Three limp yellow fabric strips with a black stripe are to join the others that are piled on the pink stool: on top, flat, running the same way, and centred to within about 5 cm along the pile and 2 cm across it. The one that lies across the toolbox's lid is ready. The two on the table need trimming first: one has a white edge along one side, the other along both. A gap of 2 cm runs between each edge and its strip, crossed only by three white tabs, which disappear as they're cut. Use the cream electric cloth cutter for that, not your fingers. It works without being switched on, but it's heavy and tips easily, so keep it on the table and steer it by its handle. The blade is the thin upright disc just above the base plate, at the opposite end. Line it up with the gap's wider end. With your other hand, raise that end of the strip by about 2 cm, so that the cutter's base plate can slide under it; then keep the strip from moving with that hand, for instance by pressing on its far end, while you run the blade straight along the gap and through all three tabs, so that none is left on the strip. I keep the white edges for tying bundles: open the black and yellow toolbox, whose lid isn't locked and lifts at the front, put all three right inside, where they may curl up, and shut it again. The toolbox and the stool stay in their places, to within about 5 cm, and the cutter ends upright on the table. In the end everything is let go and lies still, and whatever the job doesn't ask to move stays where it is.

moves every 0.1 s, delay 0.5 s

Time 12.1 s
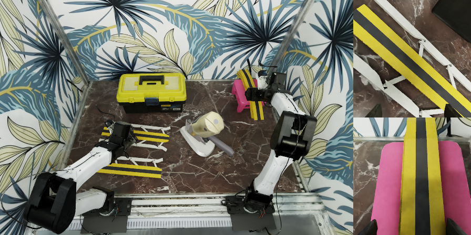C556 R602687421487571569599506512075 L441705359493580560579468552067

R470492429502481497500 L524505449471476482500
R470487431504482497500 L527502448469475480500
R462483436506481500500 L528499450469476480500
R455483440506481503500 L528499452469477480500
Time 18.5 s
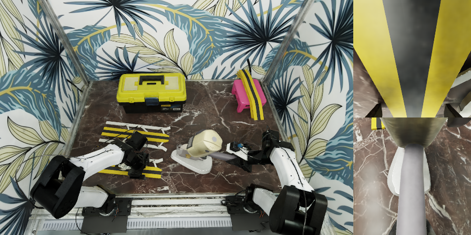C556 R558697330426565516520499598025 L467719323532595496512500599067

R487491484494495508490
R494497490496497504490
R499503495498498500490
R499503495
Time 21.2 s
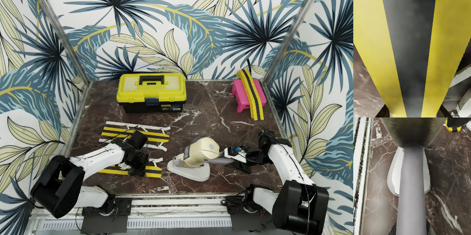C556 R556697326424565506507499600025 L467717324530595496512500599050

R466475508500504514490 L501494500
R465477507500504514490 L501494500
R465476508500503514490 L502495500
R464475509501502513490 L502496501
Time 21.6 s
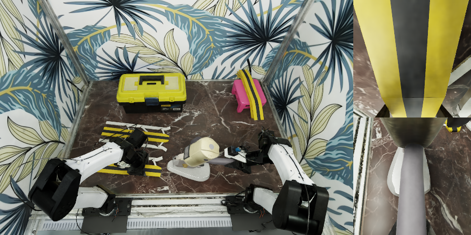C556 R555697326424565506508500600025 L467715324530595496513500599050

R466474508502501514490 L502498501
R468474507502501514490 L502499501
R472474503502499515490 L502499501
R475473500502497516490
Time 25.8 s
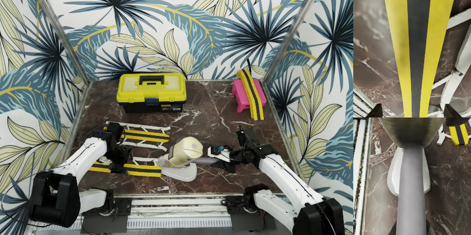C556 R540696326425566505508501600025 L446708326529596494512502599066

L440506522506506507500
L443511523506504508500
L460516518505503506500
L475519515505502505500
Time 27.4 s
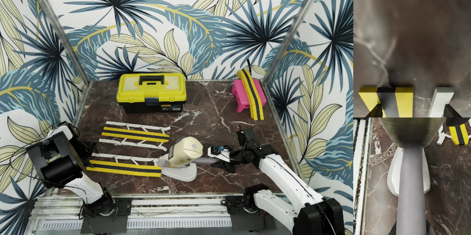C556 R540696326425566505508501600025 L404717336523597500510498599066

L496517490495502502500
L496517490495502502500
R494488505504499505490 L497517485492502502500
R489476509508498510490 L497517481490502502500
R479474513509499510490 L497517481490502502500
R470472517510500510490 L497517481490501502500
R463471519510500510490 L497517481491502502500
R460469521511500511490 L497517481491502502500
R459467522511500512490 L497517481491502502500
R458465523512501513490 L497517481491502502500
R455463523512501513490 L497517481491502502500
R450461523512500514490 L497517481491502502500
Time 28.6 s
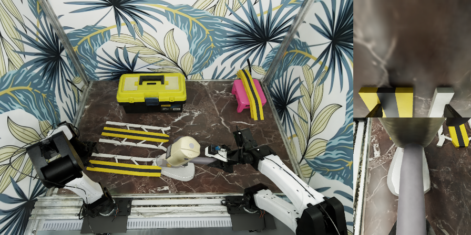C556 R535696326425566506508500600025 L404717336523597499510498599066

R447459523512499514490 L497517481491502502500
R446457524512499514490 L497517481491502502500
R445456524512500514490 L497517481491502502500
R445455523512500515490 L497517481491502502500
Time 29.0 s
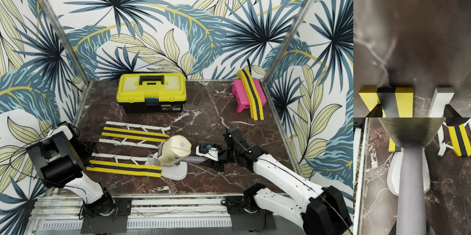C556 R528696327425566506509501600025 L404717336523597499510498599066

R444454523512500515490 L497517481491502502500
R443453523512501515490 L497517481491502502500
R442452523512501516490 L497517481491502502500
R439451522511500517490 L499517482491501502500
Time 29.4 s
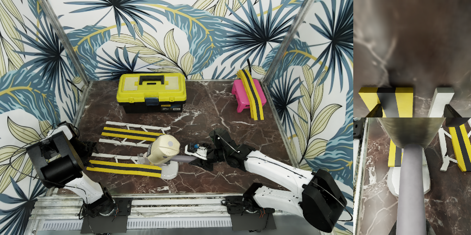C556 R516696328425565506509501600025 L404717336523597499510498599066

R439450522511499517490 L499517482491501502500
R439450521511499517490 L499517482491501502500
R439449520511499517490 L499517482491502502500
R440450519511499517490 L499517482491502502500
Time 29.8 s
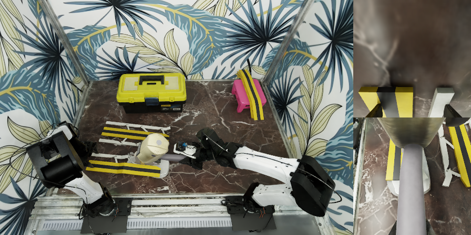C556 R504696329425566507510501600025 L404717336522598499510499599066

R440450518510499516490 L499517482491502502500
R440451517509499516490 L498517482491502502500
R443451516509499516490 L498517482491502502500
R446451515509498516490 L499517482491502502500
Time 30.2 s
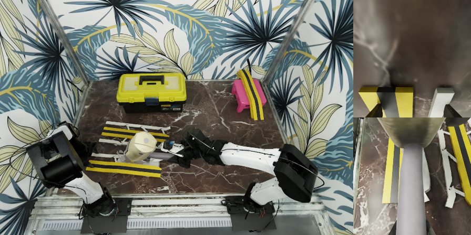C556 R493696331425566507510501600025 L404717336522598499510499599066

R453450512510496517490 L499517482491502502500
R457448509510494518490 L499517482491501502500
R464449507510494518490 L498517482491501502500
R468449507510494518490 L499517482491502502500
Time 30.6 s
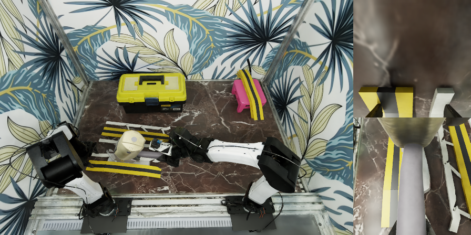C556 R480696332426567507510501599025 L404717336522598499510499599066

R481475505506497509490 L499517482491502502500
R493501503501500499490 L499517482491502502500
R492501503 L498517482491502502500
R492499503 L498517482491502502500
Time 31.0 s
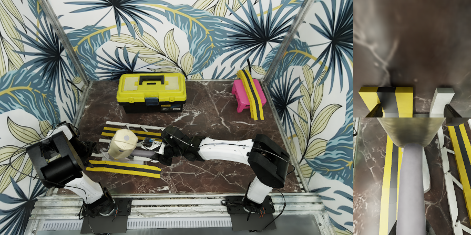C556 R476696333426567507510501599025 L404717336522598499510499599066

R492499503 L499517482491502502500
R492499503 L499517482491502502500
R492499503 L499517482491501502500
R492499503 L499517482491501502500
R492499503 L499517482491502502500
R492499503 L499517482491502502500
R492487505504497503490 L498517482491502502500
R491475506506496506490 L498517482491501502500
R509478502506495505490 L499517482491502502500
R527481498505495504490 L499517482491502502500
R544484493504494503490 L499517482491502502500
R553485491503494502490 L498517482491502502500
R552486491503494503490 L498517482491502502500
R549487492503495503490 L499517482491502502500
R549487491503495504490 L499517482491502502500
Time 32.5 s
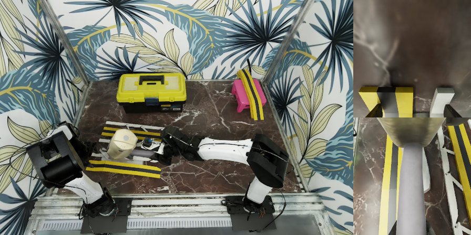C556 R477696333426567507510500600025 L404717336522598499510499599066

R549488491502495503490 L499517482491501502500
R550488490502495503490 L498517482491501502500
R549489489502495503490 L498517482491502502500
R549489488502494504490 L499517482491502502500
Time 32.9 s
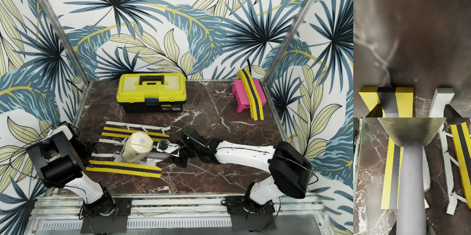C556 R495696330427568506508500600025 L404717336522598499510499599066

R549489486502493504490 L499517482491502502500
R548489485502492505490 L503516480491502499500
R547489482502491505490 L506515479490502497500
R545489481502491506490 L509500485493500495500
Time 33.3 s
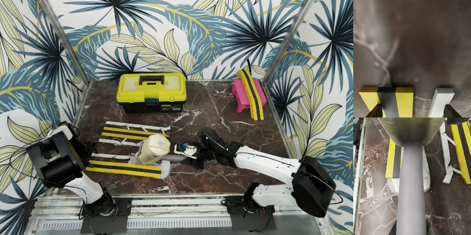C556 R513696328427568506508500600025 L404717336522598499510499599066

R544488478502490506490 L512485492496498494500
R542487479504490507490 L517471497496495495500
R542485480504490507490 L520458505498493499500
R542485491505493506490 L533463527504493503500
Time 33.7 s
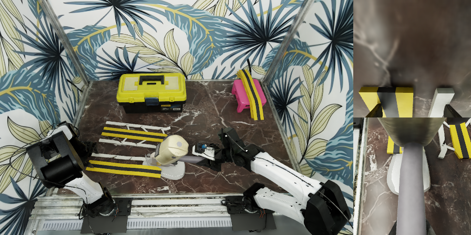C556 R530696327427568506510501600025 L404717336522598499510499599066

R541484503507495505490 L549475541507493504500
R527482525509498506490 L563489541505494502500
R515479544511502507490 L566495541503493502500
R506480550510502506490 L564495542504493502500
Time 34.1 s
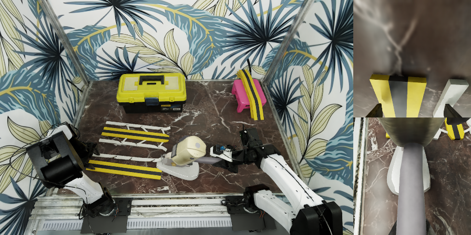C556 R547697326426567508511500599025 L408713334527596495507504600066

R503480553510503506490 L564495543504493502500
R504480556510503506490 L565497541503493502500
R504480556510503505490 L566497540502494502500
R504480552510503505490 L564497542504495501500
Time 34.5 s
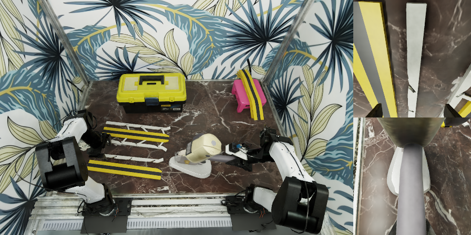C556 R559696331426566508512501599025 L427708344524597496510501600066

R503480548509503505490 L562496543505495500500
R502480537509501505490 L560502542508496498500
R500480529508500506490 L560508541511497497500
R499480521508499506490 L543512529510499497500
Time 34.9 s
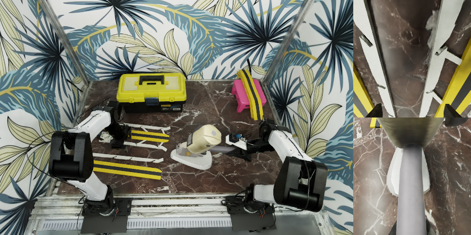C556 R560696341425566509512501599025 L446708354522597496511501599066

R498480516508499506490 L526512521509500498500
R498490505503499503490 L510510514505500500500
R498500494498498501490 L501512507501500502500
R498500495 L499517504498500503500
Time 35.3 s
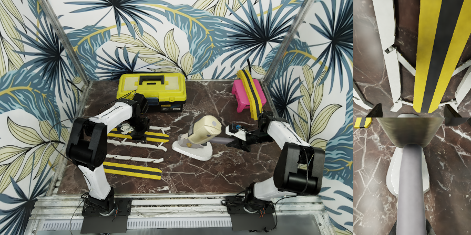C556 R561696351426566510514500599025 L469710366524597499511498599066

R498500496 L498517504498500503500
R498499496 L499515506498500503500
R498499496 L500512507
R498499496 L500508509
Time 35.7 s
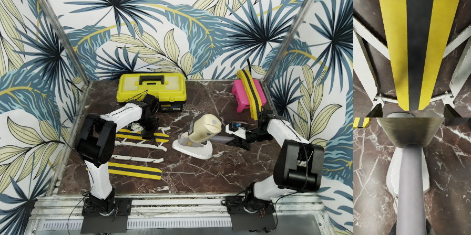C556 R561696352426566510514500599025 L476713369525597502512495599066

R498499496 L500509509501500502500
R498500496 L500509509
R498499496 L501509508
R498499496 L500509508
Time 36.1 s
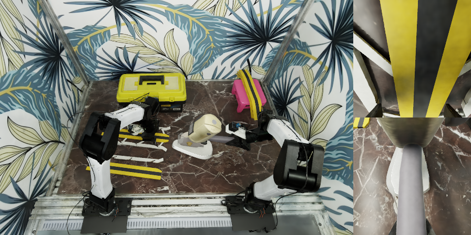C556 R561696352426566510514500599025 L475718367523597497512500599066

R498499496 L500509509
R499499496 L500509508
R499499496 L500509508
R499499496 L500509509
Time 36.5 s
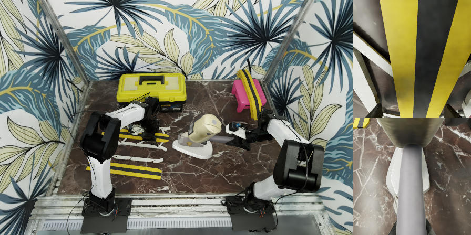C556 R561696352426566510514500599025 L475718368523597497512501599066

R499499496 L500509508
R499499496 L500509509
R499499497 L500509508
R499499497 L500509509
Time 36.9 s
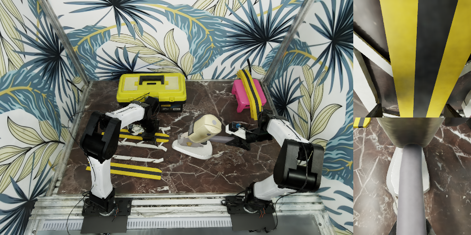C556 R561697352426566510513500599025 L475718368523597497512501599066

R499499497 L500509509
R499499497 L500509508
R499499497 L500509508
R499499498 L500509509
R499499498 L500509509
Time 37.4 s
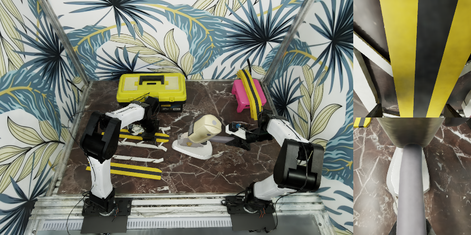C556 R561697352425566510512499599025 L475718368523597497512501599066

L500509509
L500509508
L500509508
L500508508
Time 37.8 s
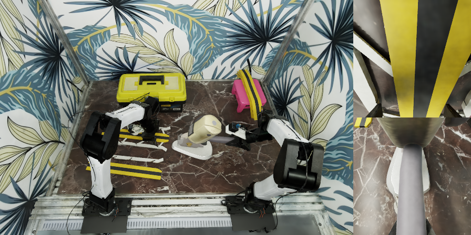C556 R561697352425566509512500599025 L475718368523597497512501599066

L500504507
L500504505
L499503503
L499503501
L499503500
L499503500
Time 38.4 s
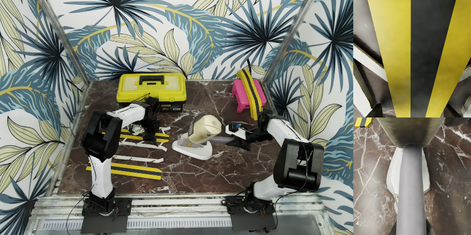C556 R561697352425566509512500599025 L475719369523597497512500599066

L499503499
L499503499499500501477
R500500500 L499503499499500501477
L499503499499500501487
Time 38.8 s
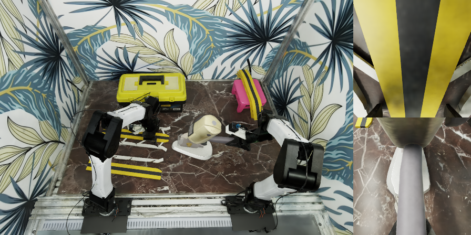C556 R561697351425566509512500599025 L475719370523597498512499599066

L499503499499500501494
L499495499500500501494
L499488499500500501494
L498483499500500501504
L498479499
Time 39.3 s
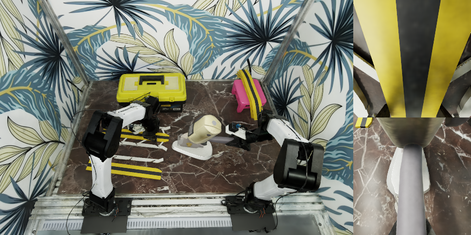C556 R561697351425566509512500599025 L476719370523597498512499599050

R500490516510501502490 L499479498500499500500
R499481532519502503490 L500481497500497499500
R492480536519501504490 L501483496500496498500
R484479540520499504490 L501483496500495498500
R478478544521497504490 L501483496500494498500
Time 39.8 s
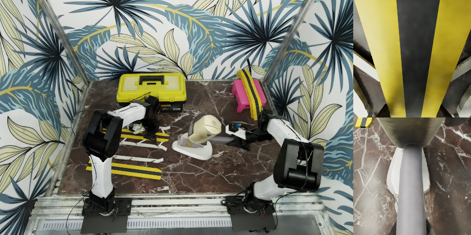C556 R561697351425566509512500599025 L475719370521598498512499599050

R476477545522496504490 L502483495500494498500
R475476547523496505490 L502483495500495498500
R475475548523496505490 L502483495500497497500
R476475548524496506490 L502483495501498497500
